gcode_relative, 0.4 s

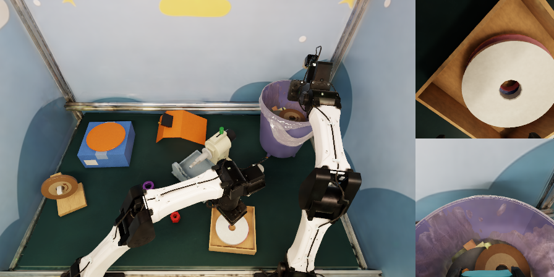R 563 -384 340, 86 -11 -50, -13 -99 0, 35. L 197 -124 105, 5 -5 -100, -77 -64 0, 60. Camera -133 -43 882, 64 -2 -76, 0 -100 2

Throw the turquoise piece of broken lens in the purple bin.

T1 G91 G1 X0.0 Y0.0 Z0.0 A0.0 B0.0 C0.0 S0.0
T2 G91 G1 X0.0 Y0.0 Z0.0 A0.0 B0.0 C0.0 S61.7
